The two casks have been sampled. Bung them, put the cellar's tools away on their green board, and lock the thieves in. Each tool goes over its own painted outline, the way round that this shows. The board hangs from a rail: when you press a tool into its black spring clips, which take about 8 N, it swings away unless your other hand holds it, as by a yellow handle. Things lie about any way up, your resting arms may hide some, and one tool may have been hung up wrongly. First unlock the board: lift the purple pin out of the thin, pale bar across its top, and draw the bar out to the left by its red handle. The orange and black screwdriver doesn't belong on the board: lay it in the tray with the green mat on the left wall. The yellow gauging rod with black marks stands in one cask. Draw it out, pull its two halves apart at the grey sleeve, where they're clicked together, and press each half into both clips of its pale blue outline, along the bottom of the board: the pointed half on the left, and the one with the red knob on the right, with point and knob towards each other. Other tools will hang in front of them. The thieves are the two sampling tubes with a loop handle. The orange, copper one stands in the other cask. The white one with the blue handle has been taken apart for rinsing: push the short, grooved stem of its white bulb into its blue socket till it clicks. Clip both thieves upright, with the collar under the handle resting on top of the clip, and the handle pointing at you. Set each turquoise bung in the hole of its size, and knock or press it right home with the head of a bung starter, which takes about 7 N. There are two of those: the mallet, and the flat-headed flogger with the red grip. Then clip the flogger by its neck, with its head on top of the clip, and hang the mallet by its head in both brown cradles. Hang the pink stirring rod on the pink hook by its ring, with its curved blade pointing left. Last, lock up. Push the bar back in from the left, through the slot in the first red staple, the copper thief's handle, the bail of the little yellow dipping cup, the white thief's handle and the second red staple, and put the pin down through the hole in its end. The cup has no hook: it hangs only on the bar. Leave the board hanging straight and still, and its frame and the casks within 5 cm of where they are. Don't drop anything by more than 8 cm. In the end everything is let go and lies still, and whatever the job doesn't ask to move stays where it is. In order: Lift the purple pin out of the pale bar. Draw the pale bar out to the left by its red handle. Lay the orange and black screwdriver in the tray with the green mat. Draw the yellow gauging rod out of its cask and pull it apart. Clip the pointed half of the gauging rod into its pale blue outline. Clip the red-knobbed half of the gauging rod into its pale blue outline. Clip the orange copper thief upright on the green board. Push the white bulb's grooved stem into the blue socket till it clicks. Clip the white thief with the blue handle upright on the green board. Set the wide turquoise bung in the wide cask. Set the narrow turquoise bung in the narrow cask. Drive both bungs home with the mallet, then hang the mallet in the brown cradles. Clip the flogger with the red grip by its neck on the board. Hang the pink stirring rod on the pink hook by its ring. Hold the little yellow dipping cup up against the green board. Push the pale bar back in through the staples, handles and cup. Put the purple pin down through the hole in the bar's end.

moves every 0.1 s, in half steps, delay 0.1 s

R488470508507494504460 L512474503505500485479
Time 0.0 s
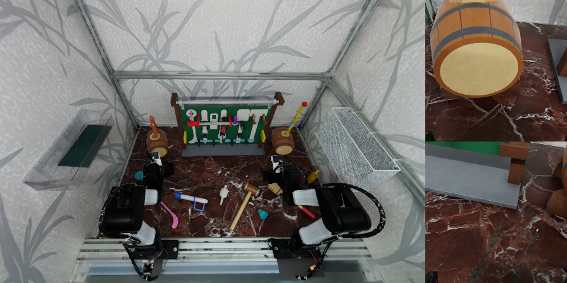C550 R579701377483546587597494523093 L432697379488536592599497514092

R478438516515488507460 L525450508511500472479
R463412518520482511470 L533434508513502462489
R452392522526478514489 L541422509516502458500
R450396521523478516494 L538436505511502461500
R447400517519478515500 L539450501506504463500
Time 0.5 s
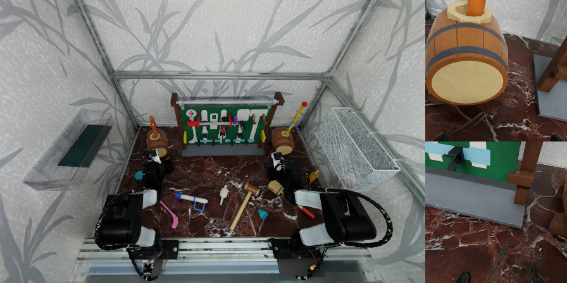C550 R575690379475537590596495529045 L436688380493532594596477515072

R444402512517476516500 L537454498506504463500
R444394512517476516500 L539448499507504461500
R459418509513482513500 L531454501509502471500
R459418507511482513500 L531448501509502471500
R456416504511480513500 L533446501509502469500
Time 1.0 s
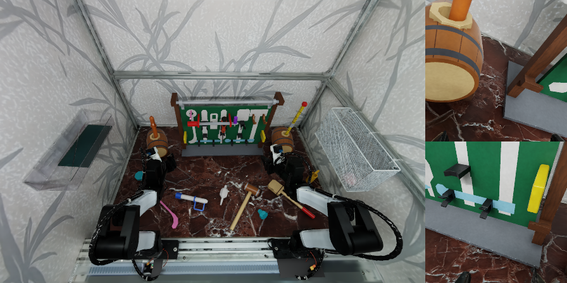C550 R568678380463528589592498539045 L442683379500532595590459514072

R450396505513478513500 L537436500510502465500
R441368505519474515500 L548418497512504458500
R436354502521472515500 L553412494513504452500
R432350503521468515500 L558406489512502447500
R430352502519466517500 L558406487511502443500
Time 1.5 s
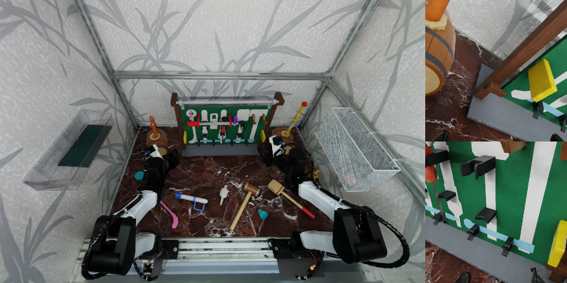C550 R560660382451518586587500549045 L449673378508526596579440510072

R430372502515466516500 L557408484509502443500
R428392500513464515500 L553408483509500443500
R430414509513464513500 L551408483509498443500
R432424519516466512500 L549406482509496443500
R436446529512474509500 L542406485509496441500
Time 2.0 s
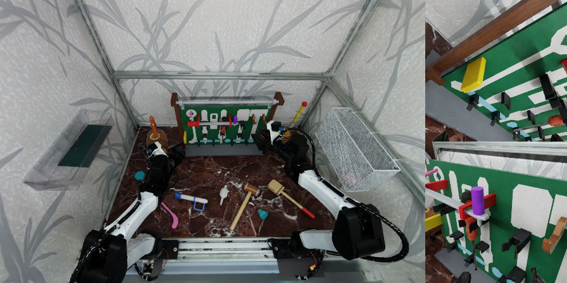C550 R548640385435505576576500565045 L462658375519517597554416504072

R438460531510480509500 L538404488511496441500
R457468517509488506500 L533408497514496440500
R476468507509492506500 L532414503513496441500
R490460500509496506500 L521428507515496454500
R492458498511496507500 L516440518514496456500
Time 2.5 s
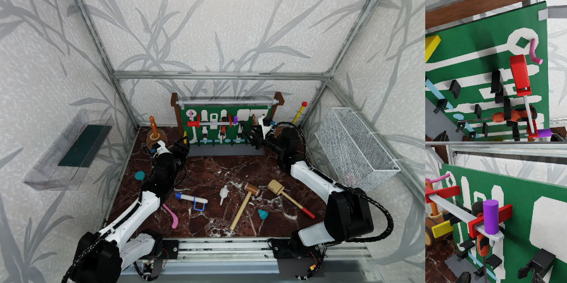C550 R540640390429504570570501571045 L472646374523508597524403502072

R492458498509496506500 L515450526513496454500
R492460498509496504500 L514454522513496462500
R492466498509498504500 L510456519513498472500
R494478499505498503500 L505454515515498481500
R497492497 L502456517513498487500
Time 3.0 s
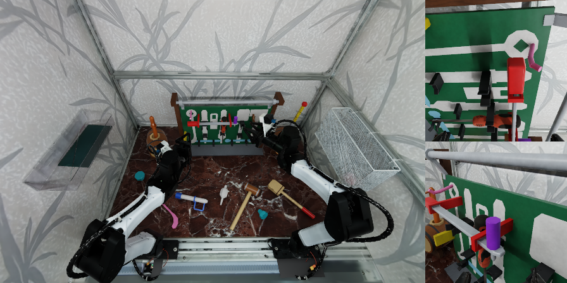C550 R539635390428499569569499572045 L475645378522504597505400503072

R500498500 L502462519512498491500
L502466519512498492500
L502466517512500492500
L502466517510500494500
L500462510512500494500
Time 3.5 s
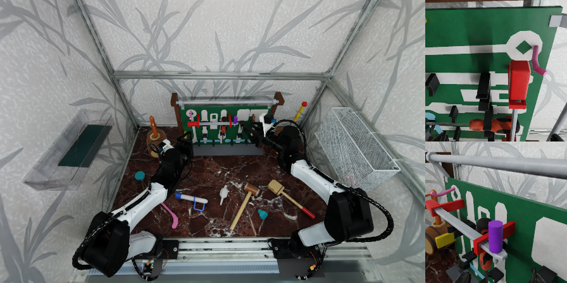C550 R539635390427499569569500573045 L476646381522504597503400504072

L498460508512498494500
L497464505512498494500
L497464503512498494500
L497464503512500494500
L497462503511500496500
L497466503511500496500
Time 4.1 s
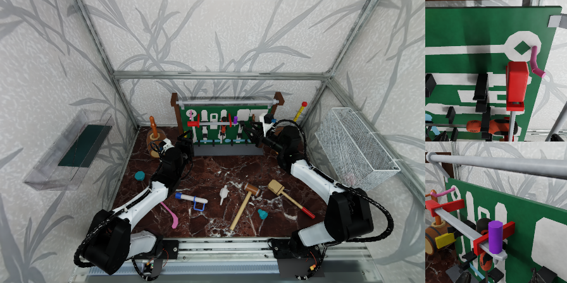C550 R539634390427499569569500573045 L476645382522503598501400503072

L496476501509498498500
L496490501
hold
hold
hold
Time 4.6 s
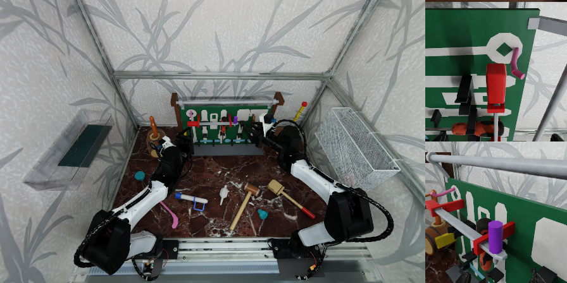C550 R539634390427499569569500573045 L476641382522498598499400498072

L500504500
L500504500
L500504500
L500504500
L500504500
L500504500
L500504500
L500504500
hold
L500504500
L500504500
L500504500
hold
R485498513500496498500
R468496525498492498500
R455498537498490498500
R452510532497488497500
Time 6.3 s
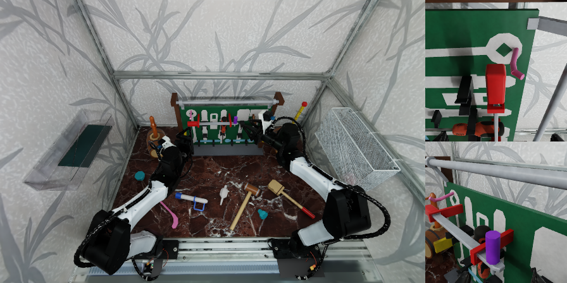C550 R537632392427498568568499573045 L476641382521498598500400498072

R462516522495492497500
R469516518497494497493
R472510514498496498493
R474508515
R476512515
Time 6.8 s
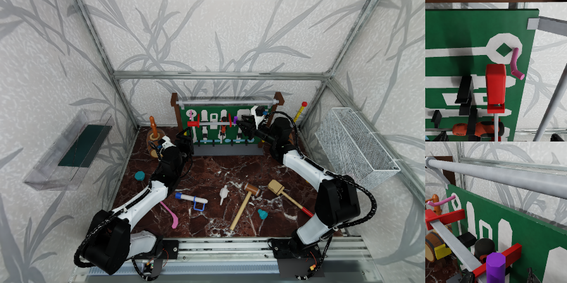C550 R530632398423499564564500577039 L476641382521498598500400498072

R483512511
R485512511
R487512511
R484510515
R484512515
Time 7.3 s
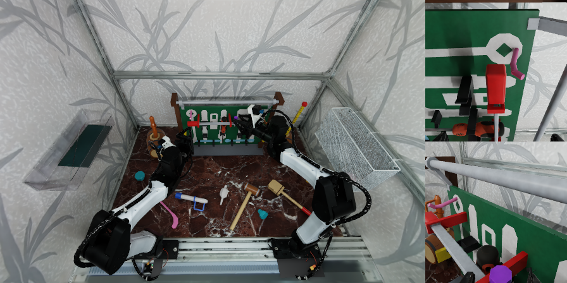C550 R528632399422499563563500578039 L476641382521498598500400498072

R489512512498504498493
R494512509498504498493
R498512508
R498512508
R498512508
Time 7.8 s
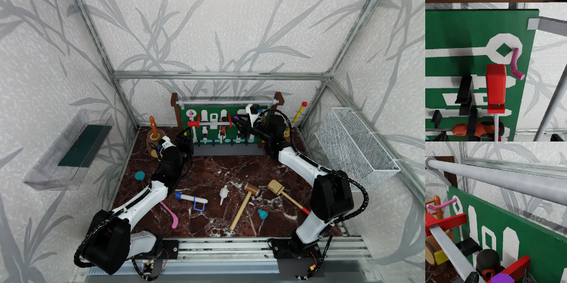C550 R526632400423499563563500577034 L476641382521498598500400498072

R498512508
R499510506498502500467
R498506502500500500467
R498502500500500500487
R500500500500500500486
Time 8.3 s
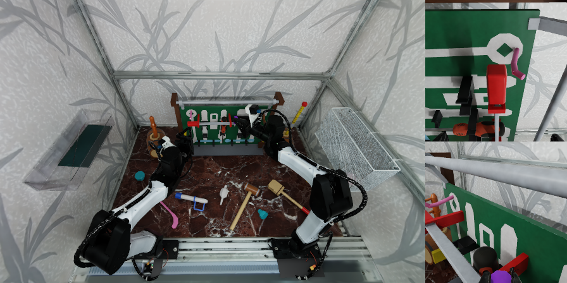C550 R526634401423500564564500577015 L476641382521498598500400498072

R500500500500500500486
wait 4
R500492500
R500484500
R500476500
R500470498
R500466498
R503460497
R503454497
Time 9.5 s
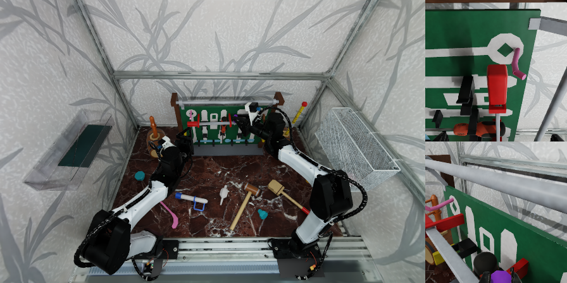C550 R525631401423502564564501577015 L476641382521498598500400498072

R505452495
R505456495506500501490
R505462495508500502490
R505468495508502502490
R505476495506502501490
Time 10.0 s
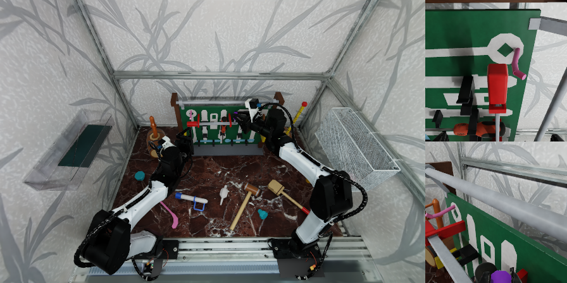C550 R525628401423502564564501577015 L476641382521498598500400498072

R505478495
R506480493
R506480493
R504480493
R504480493
R504482493
R503486495
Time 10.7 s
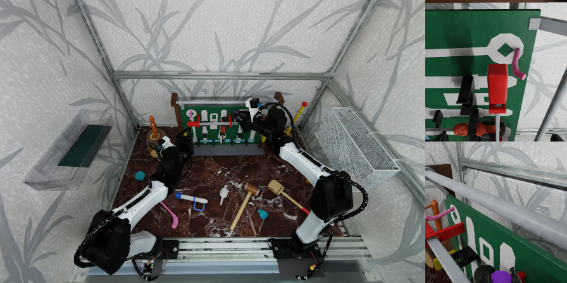C550 R526626401423501564564500577015 L476641382521498598500400498072

R502494498
hold
hold
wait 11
R522490486495502497490
R547478474489504493490
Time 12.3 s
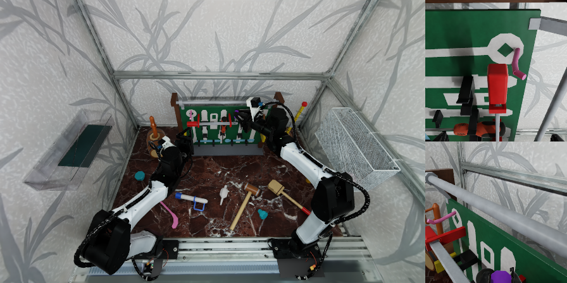C550 R526625400423501564564500577015 L476641382521498598500400498072

R568484462480506487490
R587488458475508482490
R581502459473506482490
R574534462468504478490
R572562463463504475490
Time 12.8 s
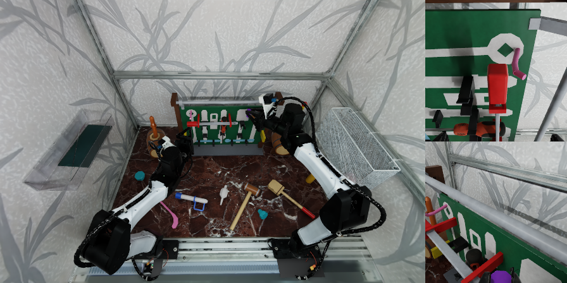C550 R541619395429512570570500571015 L476641382521498598500400498072

R574574463461504475490
R572578461461504475490
R567574458465502474490
R564574455467500474490
R544556461473498482490
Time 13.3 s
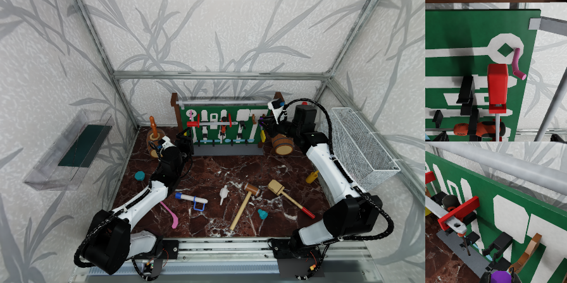C550 R555631393437535570575502566015 L476641382521498598500400498072

R539562464473498482490
R541566466473498482490
R550576468472500479490
R543566473475502482490
R541578474473502482490
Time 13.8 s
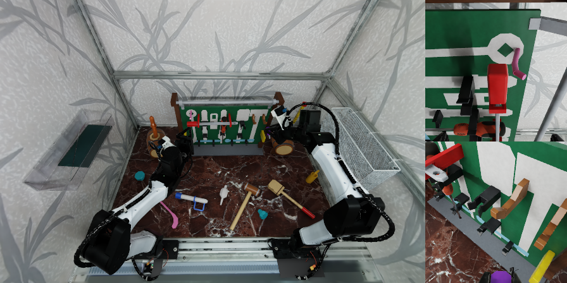C550 R565641389445552565577501564015 L476641382521498598500400498072

R541590474472502479490
R548606476466504476490
R540602476468502480490
R539616474463502481490
R540624470461502481490
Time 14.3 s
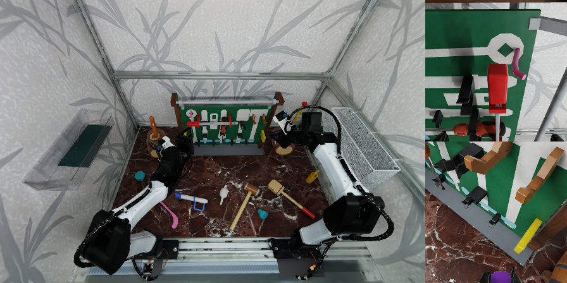C550 R571649388453562563578496563015 L476641382521498598500400498072

R544630467460504479490
R538614468463502481490
R537614463463502481490
R539614462464502479490
R545624457460502477490
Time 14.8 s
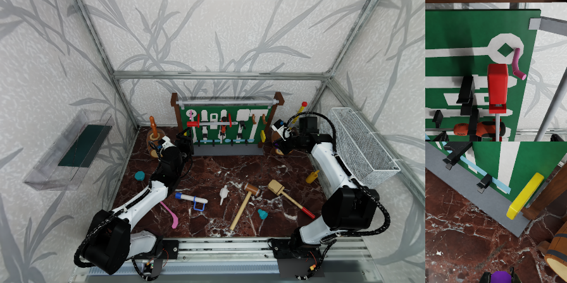C550 R578663386462574555578494562015 L476641382521498598500400498072

R538612459461502481490
R539610454459502480490
R542610450460502479490
R546618443456502478490
R549624437452500477490
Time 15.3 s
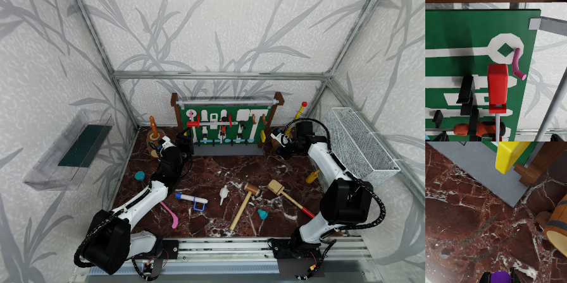C550 R585679384476586544578490561015 L476641382521498598500400498072

R552624434448500474490
R546610433452500477490
R545608428446498475490
R544606424442498475490
R534590430449498480490
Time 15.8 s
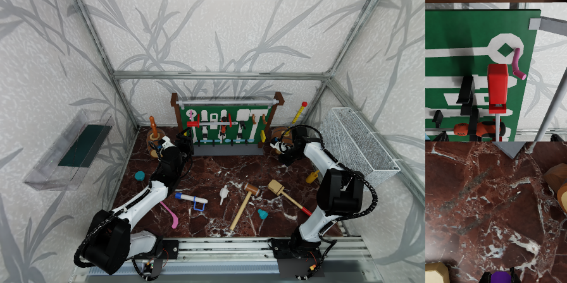C550 R594696379491596526577490564015 L476641382521498598500400498072

R527578436451498483490
R521564445456498486490
R513554452461498489490
R507554450466498494490
R501548451472498498490
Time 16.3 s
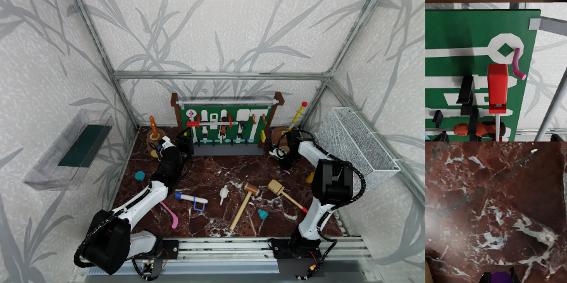C550 R598706377500599512576493565015 L476641382521498598500400498072

R500546455475500501490
R498546454477500501490
R497544452477500501490
R495544450477498501490
R495548448475500502490
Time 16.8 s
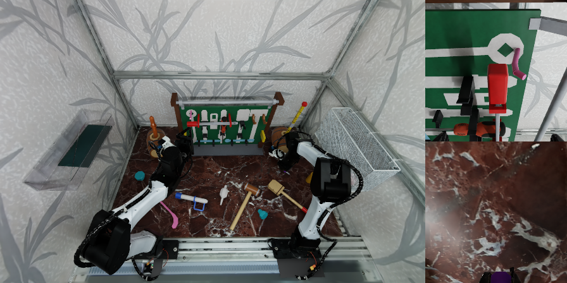C550 R598708378501599512576492565015 L476641382521498598500400498072

R496552446475500502490
R494554445475500502490
R494548445475500502490
R495540448475500502490
R495536448475500502516
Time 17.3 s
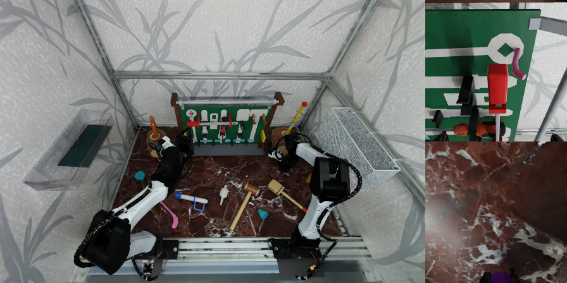C550 R599711378501599511576492565015 L476641382521498598500400498072

R494534445475500502516
R494534445475500502514
R496532446475500502500
R495530448477500503500
R497520458481500502500
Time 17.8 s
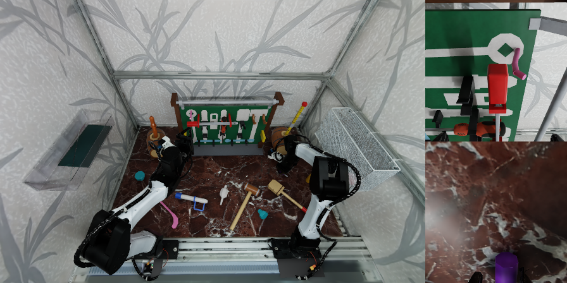C550 R598715375501600506576496565029 L476641382521498598500400498072

R496508474489500502500
R497500487
R499500496
hold
hold
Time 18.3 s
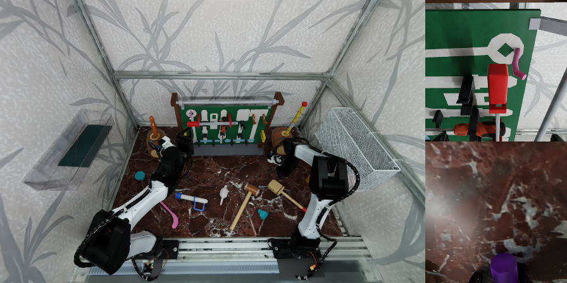C550 R598716371500600501576499565029 L476641382521498598500400498072

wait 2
R499470512508500500500 L503500513
R501442525515498499500 L506500526
R502420535519498498500 L509498535
R503418540521500499500 L506482528
R501422531516500500500 L505464534509502496500
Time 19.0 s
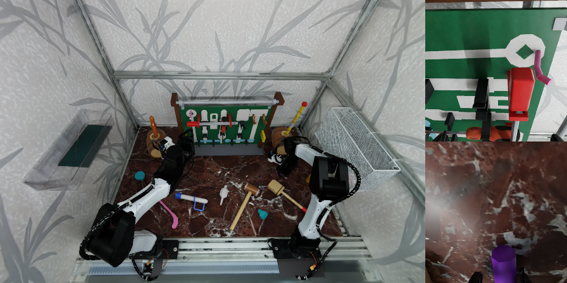C550 R598712372500600502576498565029 L477647386521503598502400503072

R501436515508500500500 L507458541511502496500
R500448508 L507458541511502496500
R500458500502500500500 L510464535511504496500
R499464494500500500500 L510464527511504496500
R498468491500500500500 L510460527511504496500
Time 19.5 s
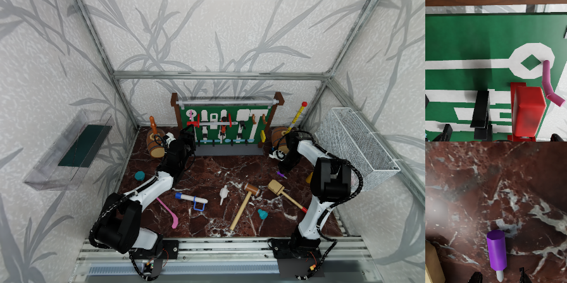C550 R598706373500600502576499565029 L477647392520504598502400504072

R499468496500498500500 L509460525513502497500
R500468502 L506460518513502497500
R500468508506500499500 L504464517511502496500
R501470515510500500500 L504462519511502496500
R502470517510500500500 L505460522511502496500
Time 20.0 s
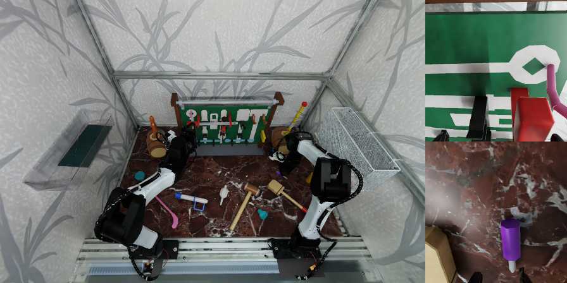C550 R598706369500600496576503565029 L478647396521504598502400503072

R502470519510500500500 L506464520511502496500
R500470518510500500500 L505466513511504496492
R498472516510498500500 L504466509511504496492
R500480508508498500500 L503464507511502496500
R499490504 L505462505511502496500
